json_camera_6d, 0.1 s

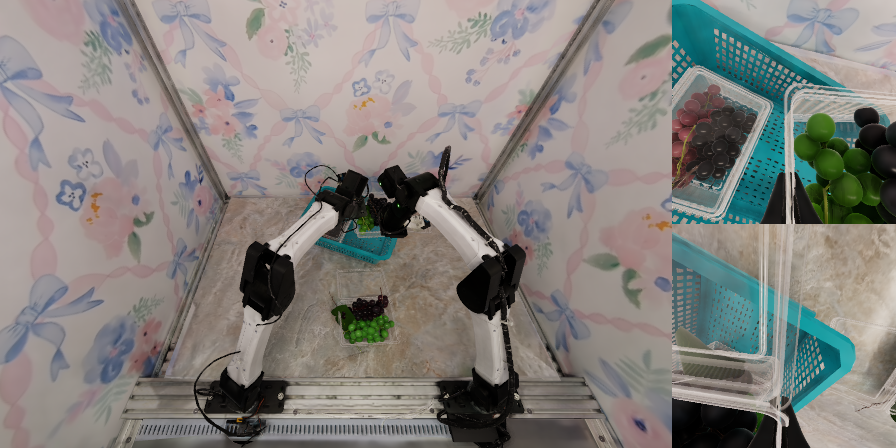R 155 27 779, -16 46 87, 5 89 -46, 2. L 60 -48 840, 22 -3 98, 95 -21 -22, 4. Camera 797, 0 -63 -78
{"right": {"position": [0.155, 0.027, 0.779], "rotation": [0.986, 0.031, 0.164, 0.048, 0.887, -0.460], "gripper": 0.002}, "left": {"position": [0.060, -0.048, 0.840], "rotation": [-0.213, -0.977, 0.022, 0.953, -0.212, -0.216], "gripper": 0.004}}

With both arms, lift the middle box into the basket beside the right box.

{"right": {"position": [0.149, 0.019, 0.783], "rotation": [0.987, 0.048, 0.154, 0.028, 0.891, -0.454], "gripper": 0.000}, "left": {"position": [0.055, -0.059, 0.842], "rotation": [-0.210, -0.978, 0.018, 0.948, -0.208, -0.240], "gripper": 0.000}}
